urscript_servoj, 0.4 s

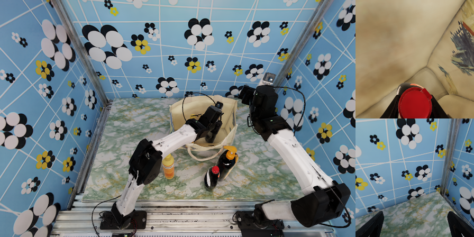R joints 15 80 80 -11 31 13, 444 -279 394, 94 -29 -18, -31 -94 -11, 87. L joints -49 123 109 -23 -12 -8, 426 -131 185, 66 -45 -61, -57 -82 -1, 39. Camera -112 63 898, 62 0 -79, 0 -100 0
servoj([0.2612, 1.3948, 1.3891, -0.1942, 0.5402, 0.2284]) # right
rq_move(15) # right
servoj([-0.8602, 2.1549, 1.9041, -0.4020, -0.2031, -0.1388]) # left
rq_move(148) # left

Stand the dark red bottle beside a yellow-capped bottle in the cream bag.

servoj([0.3312, 1.1537, 1.1492, -0.1414, 0.4366, 0.0615]) # right
rq_move(12) # right
servoj([-0.8617, 2.1488, 1.8517, -0.3355, -0.1904, -0.1291]) # left
rq_move(255) # left
